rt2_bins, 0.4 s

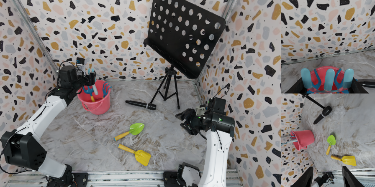R 208 -272 272, 52 47 -72, -50 -51 -69, 50. L 485 213 328, 93 -18 -31, -19 -98 -1, 63. Camera -134 -67 881, 64 -2 -76, -1 -100 1

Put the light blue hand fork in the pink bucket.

0 116 93 136 81 100 112 115 144 125 84 131 153 127 194
